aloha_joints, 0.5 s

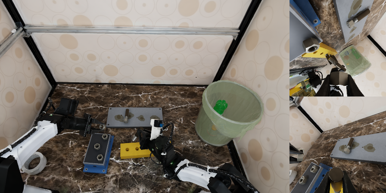R joints 42 77 22 42 6 34, 301 -63 154, 79 56 -22, 38 -75 -54, 21. L joints -9 85 59 -34 45 -87, 315 131 163, 24 -76 -60, 82 -18 55, 26. Camera -99 -63 881, 65 -2 -76, 1 -100 3
[-0.156, 1.477, 1.029, -0.590, 0.785, -1.510, 0.27, 0.724, 1.339, 0.387, 0.726, 0.108, 0.599, 0.23]

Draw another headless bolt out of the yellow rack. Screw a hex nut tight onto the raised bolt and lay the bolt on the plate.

[-0.195, 1.420, 0.918, -0.214, 0.941, -1.571, 0.21, 0.561, 1.402, 0.530, 0.790, -0.177, 1.009, 0.16]
